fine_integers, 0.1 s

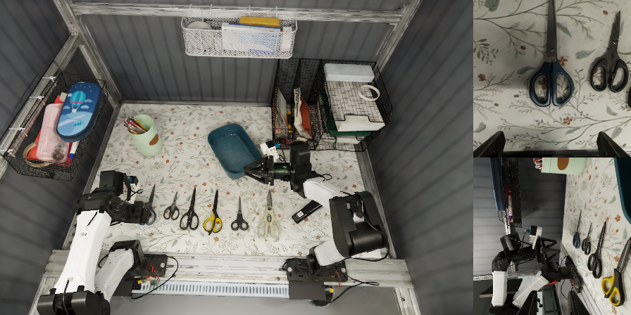R 284 -66 181, 7 99 -15, 3 -16 -99, 26. L 146 312 101, 24 -4 -97, -2 -100 3, 83. Camera -154 -40 963, 53 2 -85, 3 -100 0
28373,-6588,18101,-17265,315,-845,2635,14608,31159,10064,30830,-251,3739,8337

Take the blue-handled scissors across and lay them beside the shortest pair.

28373,-6588,18103,-17265,314,-845,2552,15166,31130,10926,30780,-133,4161,8454
